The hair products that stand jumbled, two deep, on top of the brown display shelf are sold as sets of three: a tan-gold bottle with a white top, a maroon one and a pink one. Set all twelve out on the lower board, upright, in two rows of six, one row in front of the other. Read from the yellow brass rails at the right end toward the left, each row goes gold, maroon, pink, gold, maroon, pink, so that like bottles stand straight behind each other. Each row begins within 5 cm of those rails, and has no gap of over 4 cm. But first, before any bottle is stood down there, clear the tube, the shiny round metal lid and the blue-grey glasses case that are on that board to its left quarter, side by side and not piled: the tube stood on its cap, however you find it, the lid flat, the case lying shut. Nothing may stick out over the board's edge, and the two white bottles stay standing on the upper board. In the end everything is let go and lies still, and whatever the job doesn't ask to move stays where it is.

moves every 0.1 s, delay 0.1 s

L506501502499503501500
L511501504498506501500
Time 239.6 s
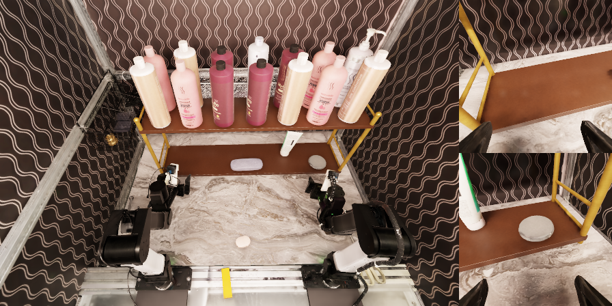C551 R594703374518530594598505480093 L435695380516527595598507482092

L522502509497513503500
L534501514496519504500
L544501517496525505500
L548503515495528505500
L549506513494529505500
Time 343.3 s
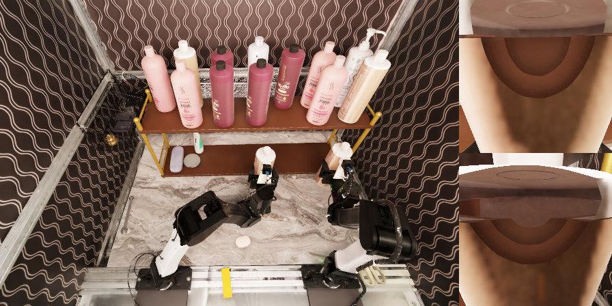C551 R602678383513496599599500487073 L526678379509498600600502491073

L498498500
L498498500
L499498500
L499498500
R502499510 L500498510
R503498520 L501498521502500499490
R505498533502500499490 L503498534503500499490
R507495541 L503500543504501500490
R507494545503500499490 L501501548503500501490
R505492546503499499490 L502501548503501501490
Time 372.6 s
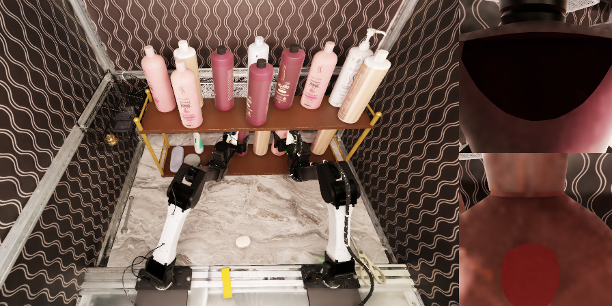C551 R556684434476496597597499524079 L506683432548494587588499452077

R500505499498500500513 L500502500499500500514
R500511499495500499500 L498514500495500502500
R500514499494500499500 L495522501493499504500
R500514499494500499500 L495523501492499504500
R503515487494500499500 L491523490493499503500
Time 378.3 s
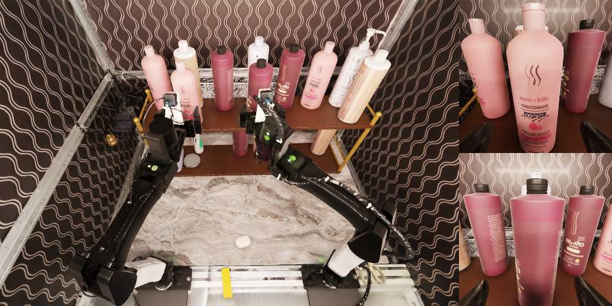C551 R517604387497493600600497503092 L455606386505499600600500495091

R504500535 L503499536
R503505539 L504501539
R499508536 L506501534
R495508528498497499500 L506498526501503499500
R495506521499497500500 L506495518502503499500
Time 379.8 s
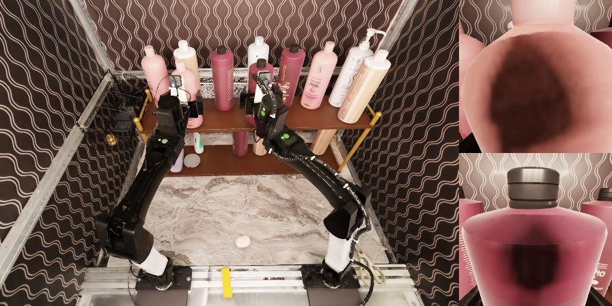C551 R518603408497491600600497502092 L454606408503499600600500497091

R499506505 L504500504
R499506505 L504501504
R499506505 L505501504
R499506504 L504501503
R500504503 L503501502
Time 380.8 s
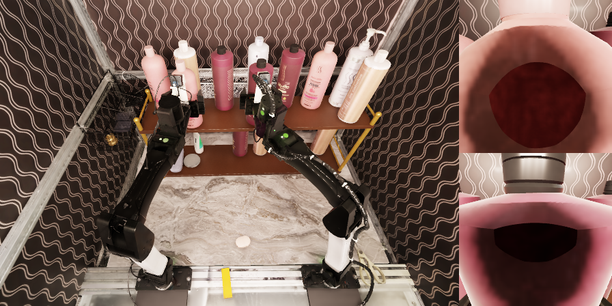C551 R517605409497493600600498503092 L455606409505498600600500495091

hold
R500500499500500500460 L500500500500499500460
R500500499500500500460 L500500500500499500460
R498500499500499500460 L500500500500499500460
R499500499500500499460 L499500500500499500460
R499500499500500499460 L499500500500499500460
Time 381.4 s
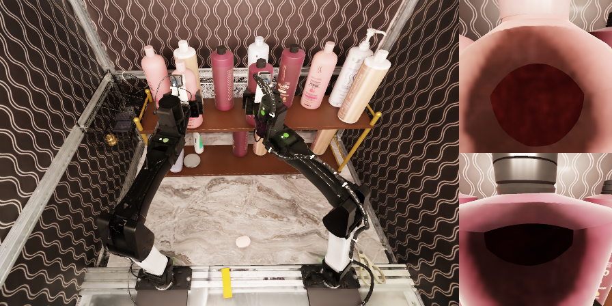C551 R518605409497493600600498503077 L455606409505498600600500495079

R499493496 L499493497
R500485493 L499485493
R501478491 L498478490
R502471487 L497471486
R503471486 L497471486
R503472486504500502490 L497472487505499499490
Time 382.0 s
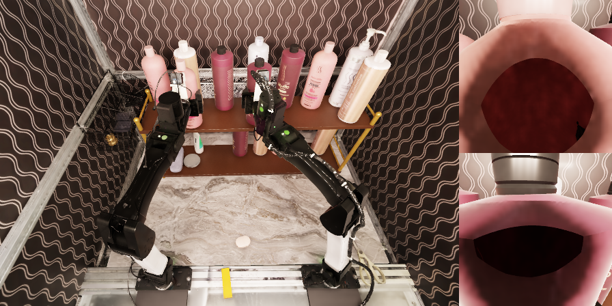C551 R517605410496497600600495504077 L455606408505504600600500495079

R504472487506500504490 L497472489507499499490
R504472488506501504490 L497471490508499498490
R504472488506501504490 L497471490508499498490
R504472488506501504490 L497472490508499498490
R504472489507501505490 L497472490508500498490
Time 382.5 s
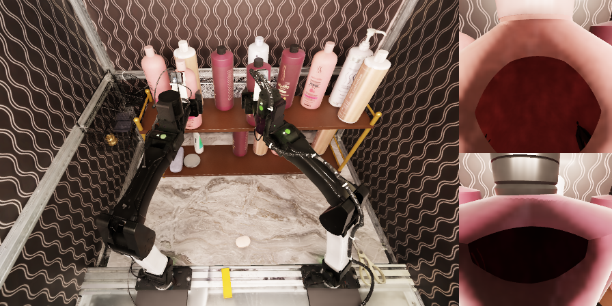C551 R517605409496500600600493504077 L455606408504506600600501496079

R504473491507500505490 L497472491508500498490
R505473492508500505490 L497473491508500498490
R506474493508500506490 L497473491508500498490
R506474493508500506490 L498474492509500498490
R506475493507500506490 L498474492508500498490
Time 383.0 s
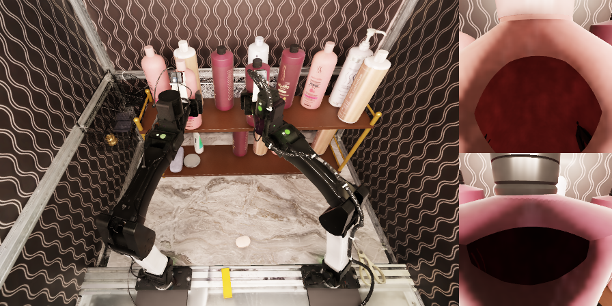C551 R516604408496500600600492504077 L455606408504507600600501496079

R506475494507500506490 L498475492508500498490
R506476494507500506490 L498475493508500498490
R506478494506500505490 L498478493507500499490
R506482495505500504490 L498482495506500499490
R505487495503500503490 L499488497505500499490
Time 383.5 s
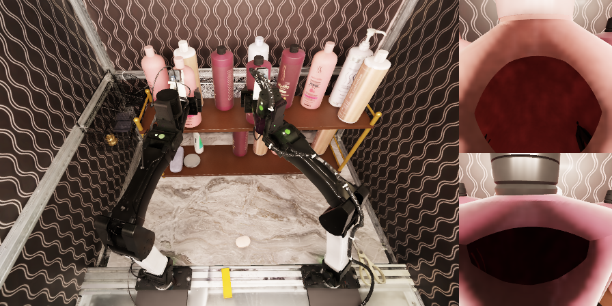C551 R516601408497496600600495503077 L455602406504503600600500496079

R505490495 L500494499503500499490
R504492496 L501499502
R503494497 L501502503
R501498499 L501503503
R500502501 L501503503
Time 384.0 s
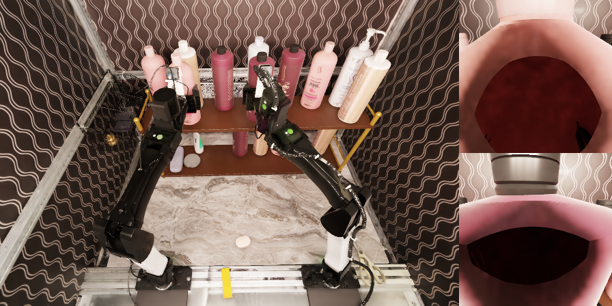C551 R518598406497493600600497503077 L454599405504500600600500496079

R499504502 L501503503
R499505502 L501503503
R498505502 L501503503
R499505502 L501503503
R499505502 L501503503
R499505502 L501503503
R499505502 L501502503
R499505502 L501502503
R499505502 L501502502
R499504490 L501502493
R499505477 L501502484
R499505463 L499502472
R499499453 L498496460
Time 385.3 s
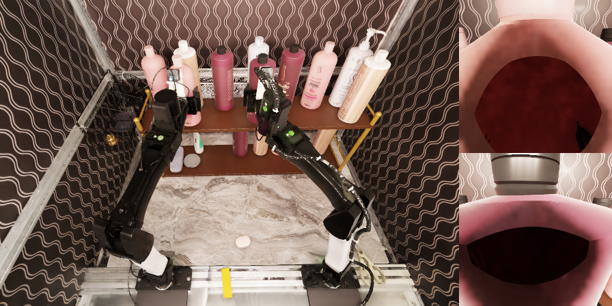C551 R518600403497495600600496503077 L455602405504502600600500496079

R500491449503500502490 L495486452504500499490
R503489463504501502490 L493480459505499499490
R507494465503503502490 L492484460504498499490
R508503466502503500490 L493493462
R506513462499503498490 L496505461
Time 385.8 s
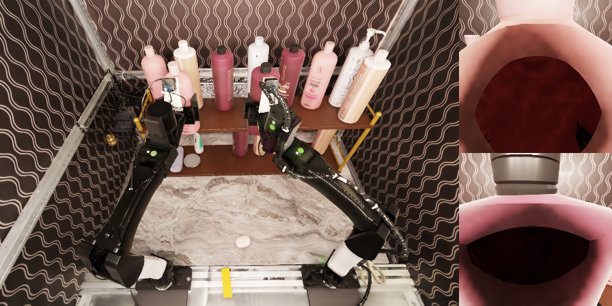C551 R519595384496492600600501504077 L455598389505497600600499495079

R500514471498502496490 L497508471
R506522480499502497490 L498517475498499502490
R514533488499502496490 L499526477497499502490
R521546490498503495490 L501536476497500502490
R513536495497502495490 L502526484
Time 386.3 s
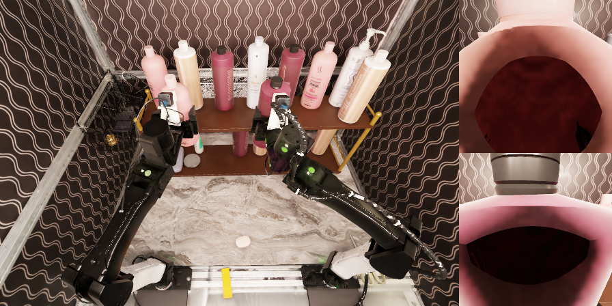C551 R524600373496491600600501504077 L455603379506498600600499494079

R513533501498501496490 L502522492
R516533506 L502520498502500500490
R521543508499501497490 L503527498
R515538508498500496490 L503522498
R511538508499498497490 L504522499503501499490
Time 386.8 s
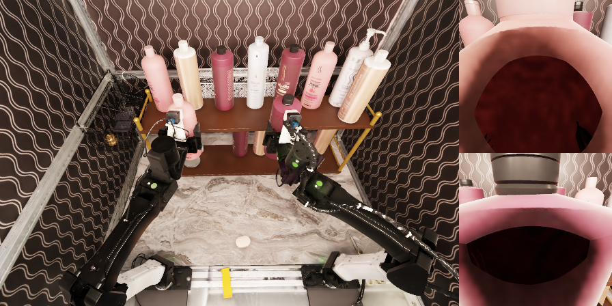C551 R535613372502493600600499498077 L457618377508503600600501492079

R510538508499497498490 L504520500504501499490
R515543507499497499490 L504522500505502498490
R511535507499497499490 L504515499504502498490
R513535507 L505516498504502498490
R513535507500497499490 L506516499505502498490
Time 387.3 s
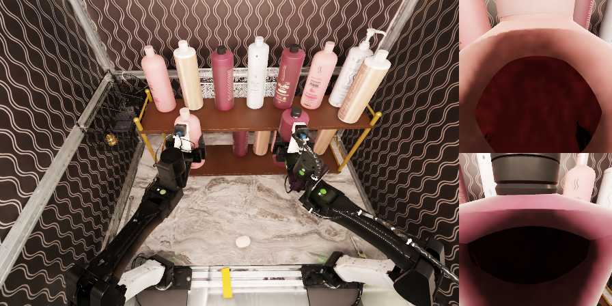C551 R544625373502494600600498498077 L458630378508505600600502492079

R516540506500497500490 L508522499505503498490
R512533507 L506518499504502499490
R513534507 L507520501503502499490
R514533506501497500490 L508521502504503498490
R518538505501497500490 L510528504504503498490
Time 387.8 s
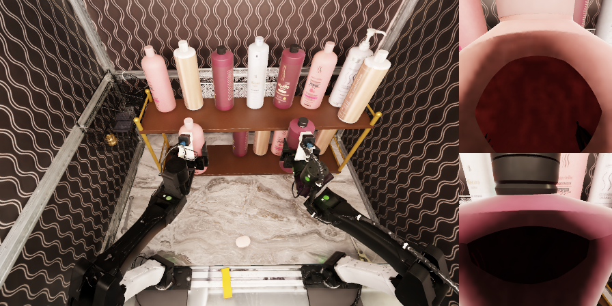C551 R551636375502495600600497498077 L460639377510503599599501490079

R515531505 L509527504502503499490
R514531506 L510531504500503500490
R515530505502497501490 L510530504501504500490
R519534505503497501490 L511531504502504499490
R515529504502497501490 L510525503502503499490
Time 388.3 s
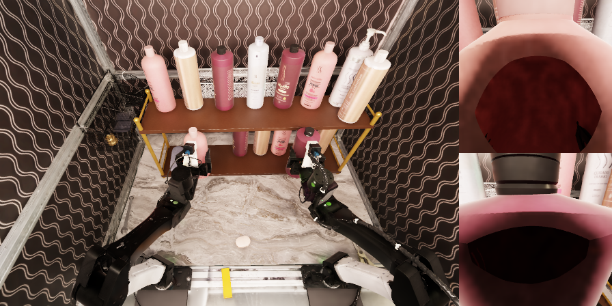C551 R561648376502496600600497497077 L462651379512502599599500488079

R515529504 L510527502502504499490
R515529505502497501490 L510527502502504499490
R517535506502497501490 L510530503503504499490
R514534507 L509526502502503499490
R514536506 L509525501502503499490
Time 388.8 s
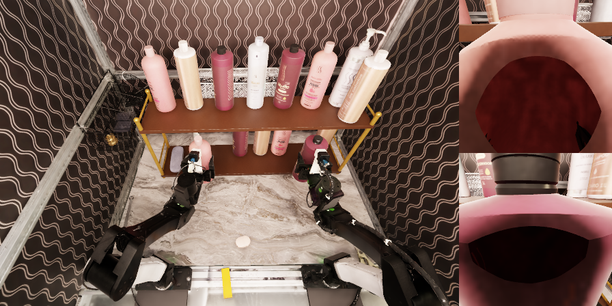C551 R572660377504495600600498496077 L465665380515503599599501485079

R512531505501497500490 L508521500502503499490
R511527504502497501490 L507518500503503498490
R511524503502498500490 L506518499503503499490
R509521502502498500490 L506517499502503499490
R505515500503497500490 L505512498502503499490
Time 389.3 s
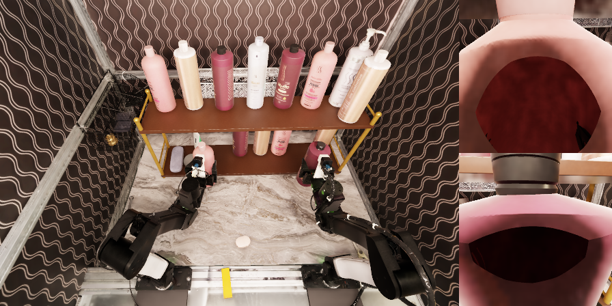C551 R577670379504497600600498496077 L467673381516502599599500484079

R504513500503498500490 L505509498501503499490
R503513499 L504509497
R503515500 L504511497
R505517499 L504515497
R506519499 L504518497498502501490
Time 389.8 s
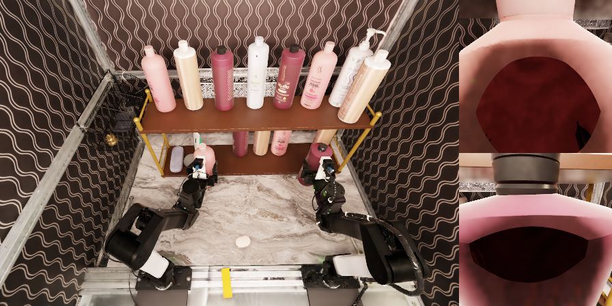C551 R579671379502494600600499497077 L467673382517500599599500483079

R506519498 L504518497498502501490
R504518498 L503515497
R502516498 L503512496
R500513497 L502510496
R500512497 L502509496
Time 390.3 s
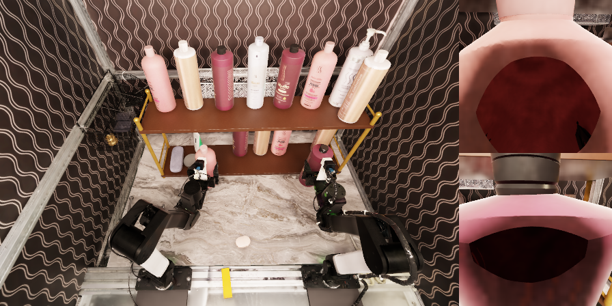C551 R581673380502493600600499498077 L468676382517500598598500483079

R501513497 L501511497
R501514497 L501512497
R501513498 L501511497
R501508499 L501506498
L502500499
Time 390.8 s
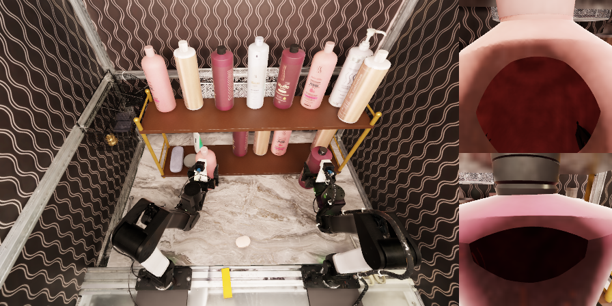C551 R581677379502496600600498498077 L468679381518502598598500482079

R500494500 L502497500
R500493500 L501497500
R500493500 L500497500
R500493500 L499497501
R500493500 L499497501
R500493500 L499497501
R500493500 L499497501
R500493500 L500497500
R500493500 L500497500
R500493511 L502497511
R501492522 L504497521502500499490
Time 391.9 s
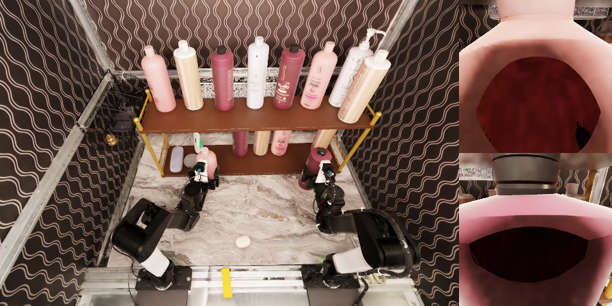C551 R581678379502497600600498498077 L469679381519502598598500481079

R502490536503500501490 L508496534503500499490
R502485544505500501490 L509492542504500498490
R502483547505500500490 L508487546505500498490
R501487547504499500490 L508485546505500498490
R501491533 L506487533504501499490
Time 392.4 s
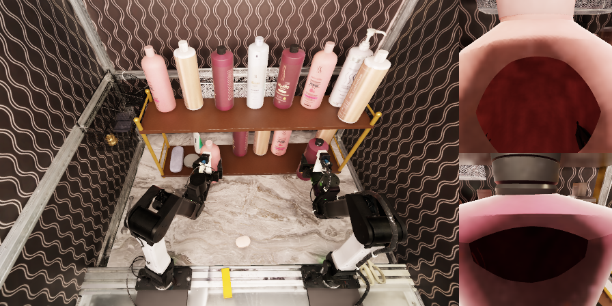C551 R581677393503496600600499497077 L472681394519502598598500481079

R501495534 L507493532
R501497537 L507498534
R501497534 L507501532
R501497537 L506501535
R502497538 L506501537
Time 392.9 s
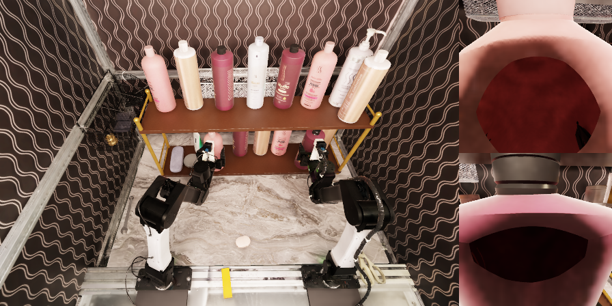C551 R582677407502494600600499498077 L475678407520498598598499480079

R501497534 L506500533
R502496536 L506500536
R502497538 L506500537
R501495534 L505499533
R501497533 L504500531
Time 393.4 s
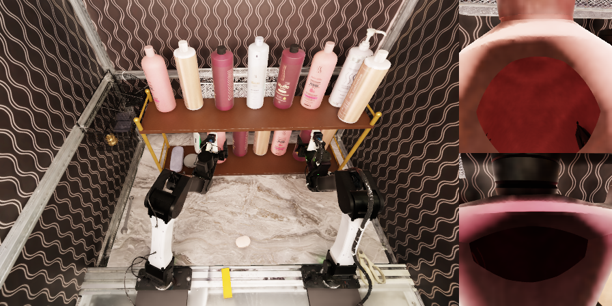C551 R582677421502494600600499498077 L478679420520498598598499480079

R501499528 L503502527
R501499529 L504501528
R502499524 L503501525
R502500516 L501503517
R501501510 L500503511
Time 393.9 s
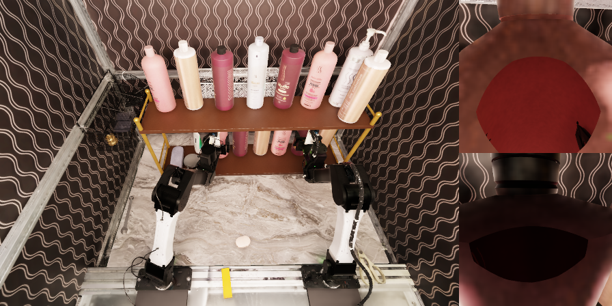C551 R582681431502496600600499498077 L480682429520500598598500480079

R501500507 L499503508
R500498507 L499501508
R500496507503500500490 L499498508
R500499506 L499501507
R500502506 L499504507
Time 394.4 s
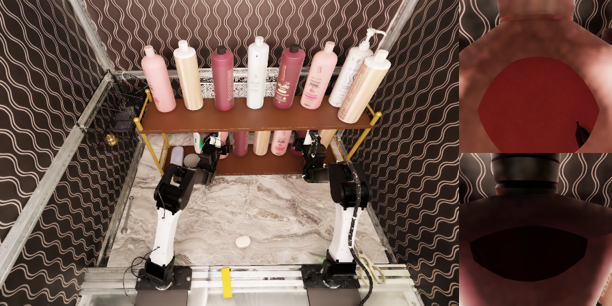C551 R583683432502495600600499498077 L480685430520500598598500480079

R500502505 L498504506
R500502505 L498504506
R500502504 L498504505
R500503504 L498504505
R500503504 L498505505
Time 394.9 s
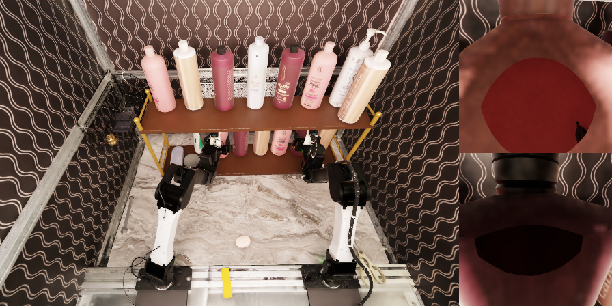C551 R583683432502494600600499498077 L480685431520498598598499480079

R500502504 L498504505
R500503503 L498504504
R500503502 L498504503
R500502501 L498504502
R500502501 L498504502
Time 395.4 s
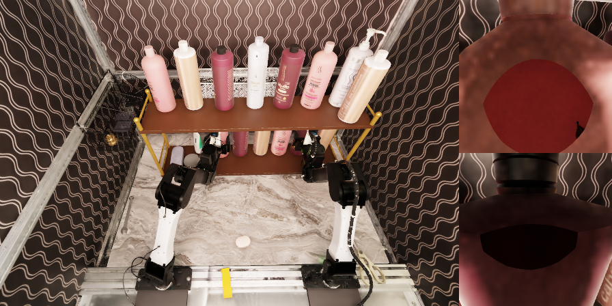C551 R583683433502493600600499498077 L480685432521498598598499479079

R500503501 L498504501
R500502501 L498504501
R500502500 L499504500
R500502500 L499504500
R500502500 L499504500
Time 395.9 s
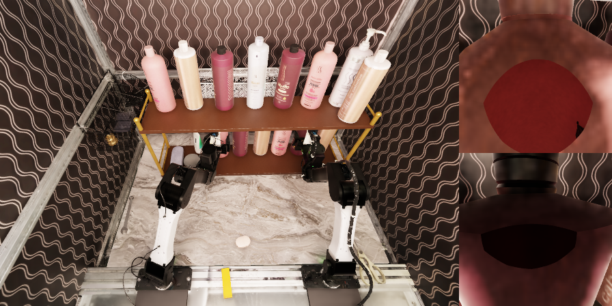C551 R583683433502493600600499498077 L480685432521498598598499479079

R500502500 L499504500
R500502500 L499504500
R500502500 L499504500
R500502500 L499504500
R500502500 L499503500
R500502500499500500516 L499504500499499500514
R500502500499500500516 L499503500499499500514
R500502500499500500515 L500503500499500500513
R500518498494500500500 L500516498495500502500
R500531497489500500500 L502527496491500503500
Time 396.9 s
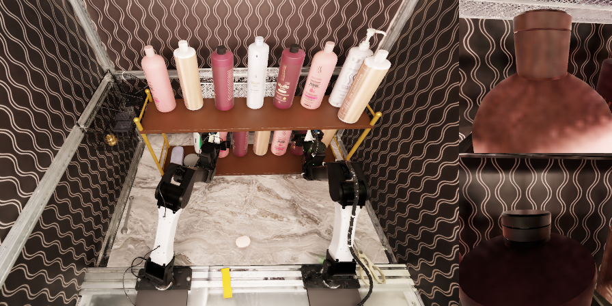C551 R583675434502484599600499498091 L479678433520490598598499480091

R500532497489500500500 L502528496490500503500
R500531487489500500500 L500528484491500503500
R499526477491500500500 L497525473492501502500
R499517467494500500500 L494515462496500501500
R498503462 L493497459
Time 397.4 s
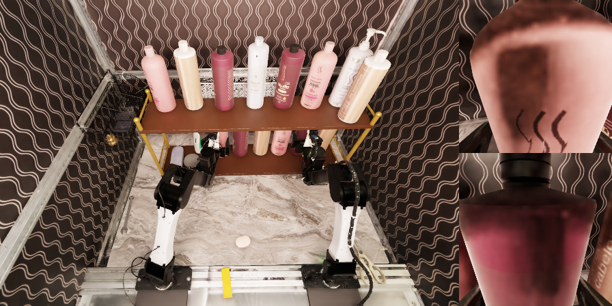C551 R583686427502496600600499498091 L477691426520503598598501480091

R498494460 L493486457505500498500
R499491473504500500500 L497481471506500497500
R499491473504500500500 L497480470507500497500
R499493469503500500500 L496482467506499497500
R498495459 L494487457505498498500
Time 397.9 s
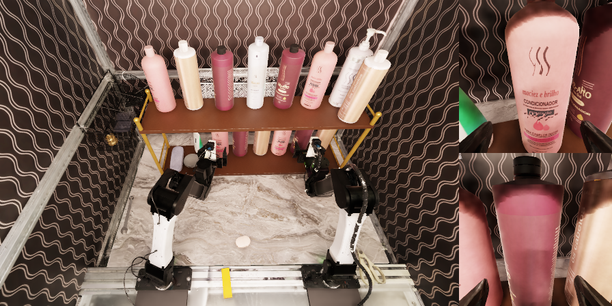C551 R583687414502497600600499498091 L474690412519503598598501481091

R498492471 L497485469505499498500
R497490472503500500500 L496482470506498497500
R497493469 L493482467506498497500
R496497459 L490484458505497498500
R496495471 L494484469505498498500
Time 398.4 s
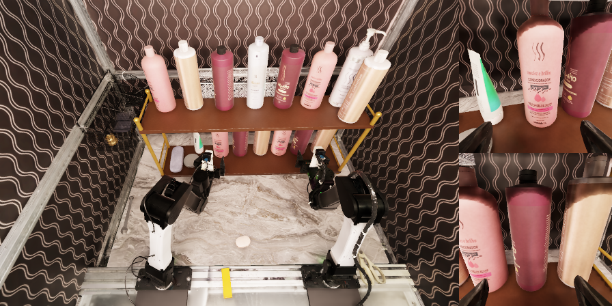C551 R583686401502497600600499498091 L472689399517502598598501483091

R498489473502500500500 L493474474506498498500
R500485472 L490467476505497498500
R502484464500501500500 L488464470504497498500
R501490476 L492473479503498499500
R508481488 L491470486500498500500
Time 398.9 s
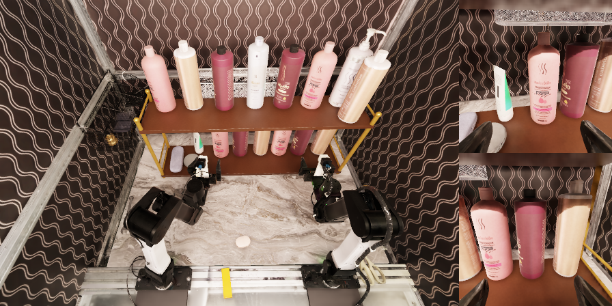C551 R583679387501492600600499499091 L468677387514494599599499485091

R516473496495499500500 L489466492497497502500
R520459498495498500500 L486451494496497502500
R522450502496498500500 L486441497497497502500
R518457507492496500500 L485444504495497503500
R517467508489495501500 L486452506492497504500
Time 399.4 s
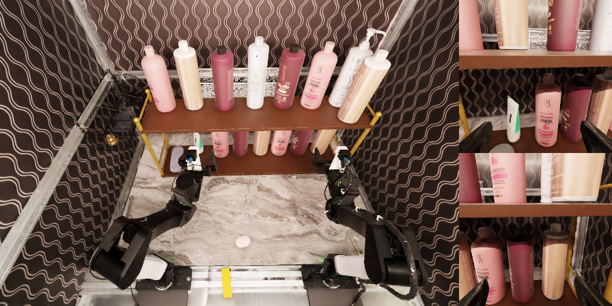C551 R591652384503483599600498497091 L462648382510485598599496489091

R518470508487495502500 L487458507490497505500
R517467507488495502500 L488456507491498505500
R516463506490495502500 L489454513492498504500
R517460505491495502500 L490452518493499503500
R518459505492495502500 L494454528493500503500
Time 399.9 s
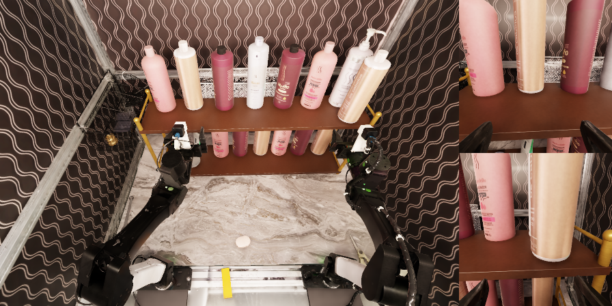C551 R600632385501486599600497498091 L456625385504487599600497496091

R518457504492495502500 L497460538493501503500
R515458507492495503500 L502474551491502503500
R513462512491496504500 L504482558490503503500
R508482514490496504500 L506494546491504503500
R505499513490497504500 L507503531493504502500
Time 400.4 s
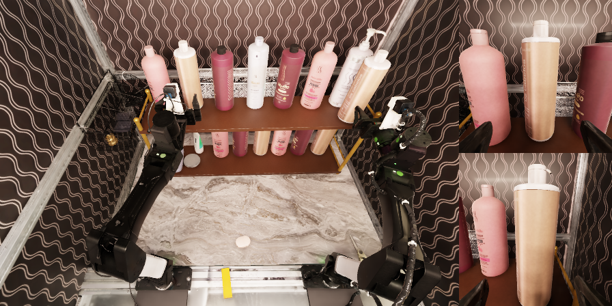C551 R607605385498483599600496501091 L452603401501487599600499499091

R504512512490498504500 L507509517494504501500
R504512512491499504500 L507505514496503500500
R504507511493500503500 L505501514498503500500
R504502509495500502500 L504501514498503500500
R504500508496500502500 L504501514498502500500
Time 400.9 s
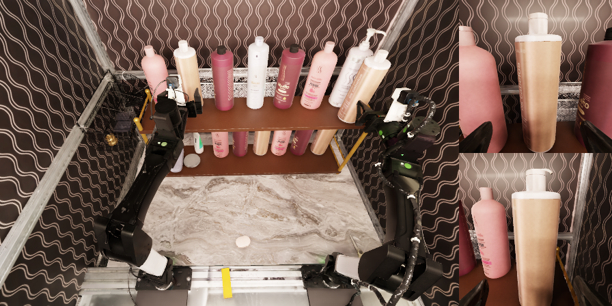C551 R607603386496489599600498503091 L453603406502491600600500498091

R504502509496500502500 L504502512498502500500
R504505509496500502500 L505503510498502500500
R504508508496500502500 L504505507498502500500
R503509508496500502500 L504505507498502500500
R503508508497500501500 L504504507
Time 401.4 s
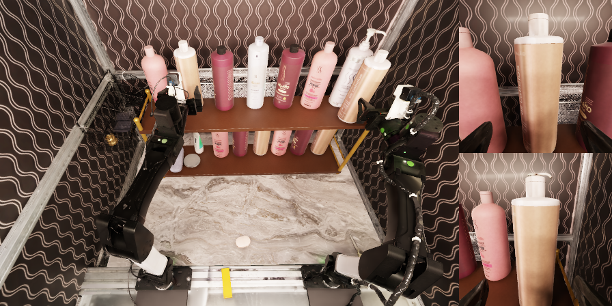C551 R607601387496489599600498504091 L453603408502492600600500498091

R503508508497500501500 L504504507
R503507506497500501500 L503504505
R502504504 L502503503
hold
R500497499
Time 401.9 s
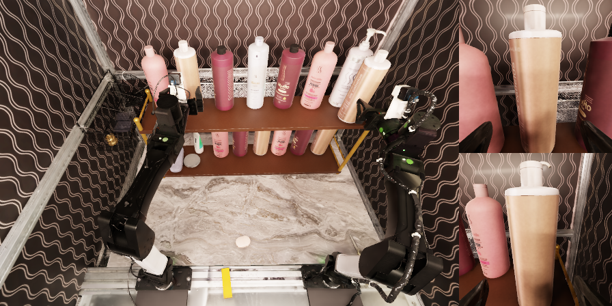C551 R608604389496492600600500504091 L454604410504494600600501496091

hold
hold
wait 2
R501500511 L500500512
R501500523 L501500524
R501501535 L502501536
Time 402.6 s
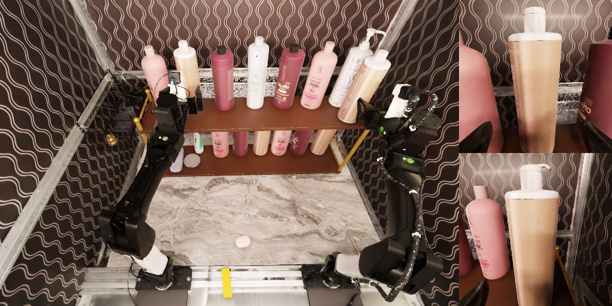C551 R609603390497492600600500503091 L454602413504492600600500496091

R500502538 L503505537
R498500534 L503506532
R499496526 L502504525
R499493518503502498500 L502501517
R499493515503501498500 L502500513
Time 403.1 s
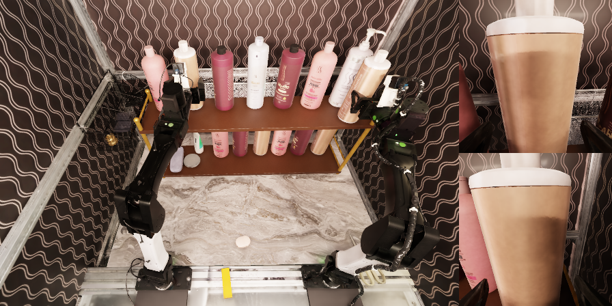C551 R609605403496495600600502504091 L454604425503493600600500497091

R498494514503501498500 L502501511
R498496513503501498500 L501502511
R498497512 L501504511
R498497512 L501506511
R498495511502501498500 L501506511
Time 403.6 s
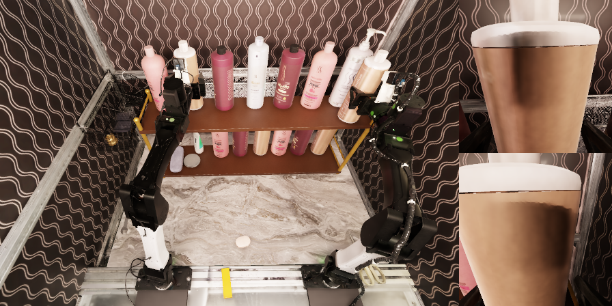C551 R609605407496494600600501504091 L455603430504492600600500496091

R497496511 L501505510
R497497509 L501505508
R497499507 L501504504
R498501505 L501504502
R498501504 L501503501
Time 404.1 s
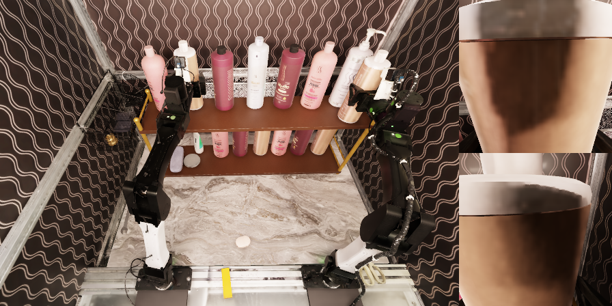C551 R609604410497493600600501503091 L455603432504493600600500496091

R497501503 L501503501
R497501503 L501503501
R498501503 L501503501
R499501503 L501502501
L501503501
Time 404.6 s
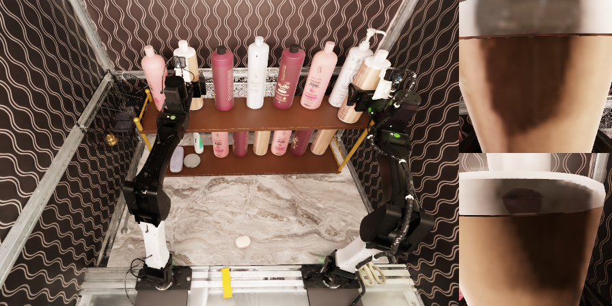C551 R609604410497493600600500503091 L455603433504493600600500496091

L501502501
hold
hold
hold
hold
